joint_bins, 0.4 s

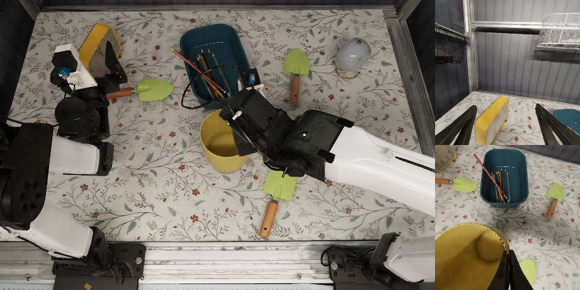R joints 56 90 70 -39 26 33, 272 -23 161, 60 15 -78, 28 -96 3, 6. L joints -1 100 24 87 -12 -2, 420 332 202, 97 19 18, 17 -98 8, 93. Camera 0 37 726, 37 1 -93, 2 -100 -1

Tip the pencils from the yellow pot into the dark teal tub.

128 128 127 130 128 128 0 128 128 128 128 128 128 255
